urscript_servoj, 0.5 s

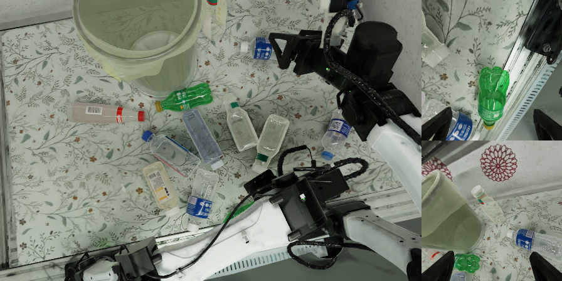R joints 1 80 55 -2 -21 20, 424 -236 246, 84 37 -40, 18 -88 -45, 89. L joints -77 132 125 -83 8 -6, 81 -134 122, -11 -2 -99, -94 -32 12, 91. Camera 149 -9 771, 17 -3 -98, -20 -98 0
servoj([0.0120, 1.3987, 0.9602, -0.0317, -0.3695, 0.3524]) # right
rq_move(13) # right
servoj([-1.3431, 2.3014, 2.1762, -1.4518, 0.1312, -0.1066]) # left
rq_move(8) # left

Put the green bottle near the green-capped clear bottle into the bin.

servoj([0.0116, 1.3874, 0.9639, -0.0199, -0.3643, 0.3539]) # right
rq_move(12) # right
servoj([-1.4037, 2.4233, 2.3083, -1.5833, 0.0375, -0.0937]) # left
rq_move(6) # left
